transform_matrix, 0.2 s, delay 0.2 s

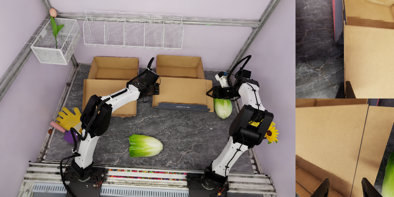R 445 -351 140, 39 49 -78, 26 -87 -42, 50. L 477 -19 115, 60 -29 -74, -9 -95 29, 2. Camera -118 4 908, 55 1 -83, 5 -100 2
right matrix: 0.883 0.257 0.392 0.445 0.033 -0.868 0.495 -0.351 0.468 -0.424 -0.776 0.140; gripper: 0.050
left matrix: 0.792 -0.087 0.604 0.477 0.113 -0.952 -0.286 -0.019 0.600 0.294 -0.744 0.115; gripper: 0.002

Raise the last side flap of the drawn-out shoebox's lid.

right matrix: 0.889 0.179 0.421 0.455 -0.056 -0.871 0.489 -0.352 0.454 -0.458 -0.764 0.135; gripper: 0.049
left matrix: 0.793 -0.006 0.609 0.453 0.032 -0.998 -0.051 0.002 0.608 0.059 -0.791 0.115; gripper: 0.001
